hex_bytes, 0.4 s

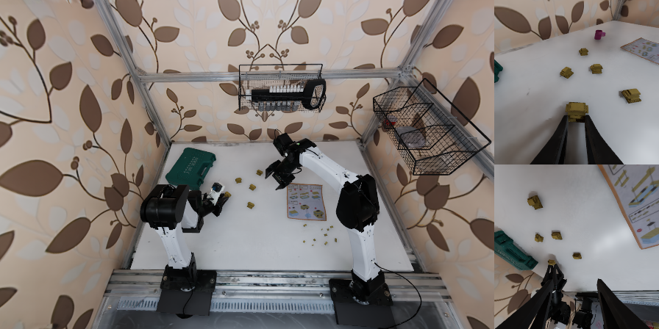R 83 742 501, -40 92 3, 62 30 -72, 61. L -137 848 494, 58 43 69, 76 2 -65, 24. Camera 881, -3 78 63, 100 4 0

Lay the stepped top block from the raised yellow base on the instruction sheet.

8008008008008008005C895CA438DA7F180196BFF2
